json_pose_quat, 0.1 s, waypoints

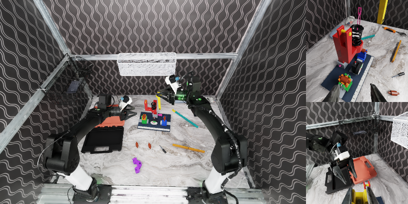R 423 -54 363, 22 97 -11, 97 -23 -10, 19. L 409 106 220, 32 -86 -40, -93 -37 5, 46. Camera -82 -44 870, 66 4 -75, 3 -100 -3
{"right": {"position": [0.423, -0.054, 0.363], "rotation": [0.443, -0.603, -0.435, -0.501], "gripper": 0.019}, "left": {"position": [0.409, 0.106, 0.220], "rotation": [0.325, 0.701, -0.456, 0.442], "gripper": 0.046}}

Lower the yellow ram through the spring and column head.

{"right": {"position": [0.442, -0.034, 0.388], "rotation": [0.463, -0.540, -0.459, -0.532], "gripper": 0.000}, "left": {"position": [0.413, 0.088, 0.219], "rotation": [0.368, 0.639, -0.506, 0.448]}}
